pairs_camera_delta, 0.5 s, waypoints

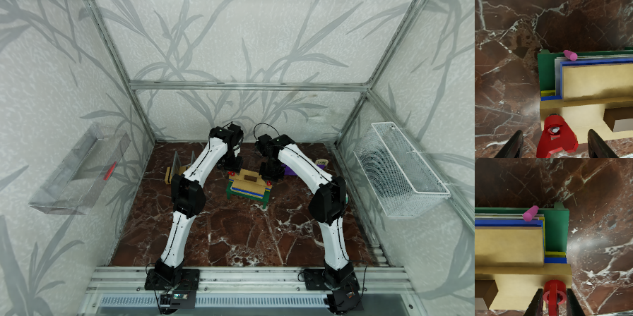R 144 107 872, -1 64 77, 96 21 -16, 21. L -25 62 891, 12 59 80, 95 17 -26, 59. Camera 886, 1 -64 -77

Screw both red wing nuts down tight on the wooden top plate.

R: position x=+0 y=+0 z=+0 grip=-21 | L: position x=+3 y=+1 z=-1 rotation rx=-2.1 ry=-27.7 rz=-33.9 grip=+1
